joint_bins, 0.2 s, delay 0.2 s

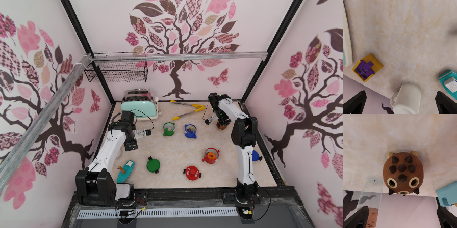R joints 11 131 118 -75 30 -93, 458 -304 102, 11 -49 -86, 97 23 0, 94. L joints -4 76 64 -60 -5 75, 283 298 155, 33 6 -94, -92 -19 -33, 93. Camera -139 68 879, 65 0 -76, -2 -100 -1

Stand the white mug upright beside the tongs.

128 128 128 128 128 128 251 142 142 132 127 112 149 252
